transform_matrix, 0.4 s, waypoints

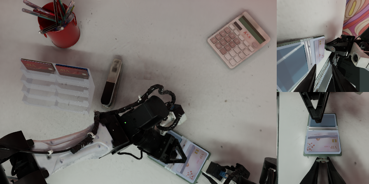R 159 -189 18, 26 68 -69, 93 -36 -1, 21. L 184 -94 58, -25 -78 -57, -17 -55 82, 34. Camera 158 -5 817, 23 6 -97, 18 -98 -1
right matrix: 0.260 0.931 0.255 0.159 0.638 -0.364 0.679 -0.189 0.725 -0.013 -0.689 0.018; gripper: 0.021
left matrix: 0.951 -0.174 -0.254 0.184 -0.308 -0.547 -0.778 -0.094 -0.003 0.819 -0.574 0.058; gripper: 0.034

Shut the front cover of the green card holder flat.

right matrix: 0.258 0.932 0.255 0.159 0.639 -0.363 0.679 -0.189 0.725 -0.012 -0.689 0.018; gripper: 0.000
left matrix: 0.939 -0.183 -0.291 0.192 -0.343 -0.533 -0.774 -0.036 -0.013 0.826 -0.563 0.061; gripper: 0.035
